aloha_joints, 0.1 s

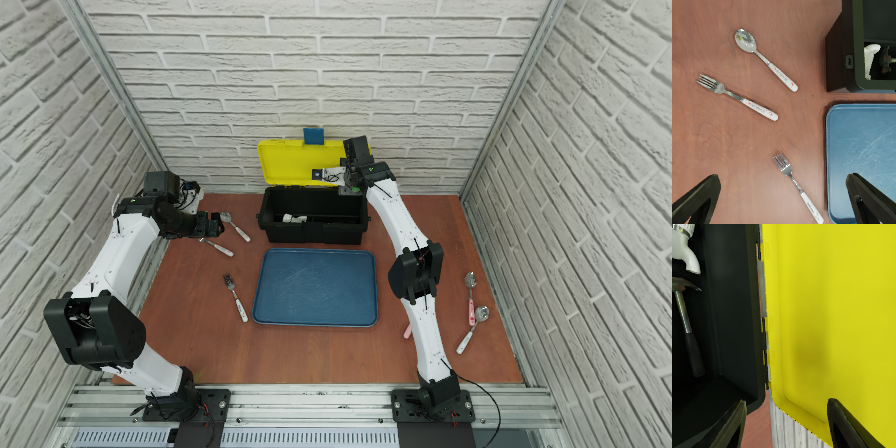R joints 21 136 146 -52 3 -73, 585 -90 245, 71 22 -67, 70 -6 72, 61. L joints 4 93 89 -58 9 2, 398 307 218, 47 -12 -88, -3 -99 12, 90. Camera -121 -58 895, 62 -1 -78, 0 -100 1
[0.075, 1.626, 1.554, -1.013, 0.149, 0.034, 0.98, 0.373, 2.369, 2.553, -0.909, 0.054, -1.277, 0.66]

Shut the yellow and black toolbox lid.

[0.075, 1.626, 1.554, -1.013, 0.149, 0.034, 1.00, 0.359, 2.156, 2.154, -0.394, 0.262, -1.438, 0.67]
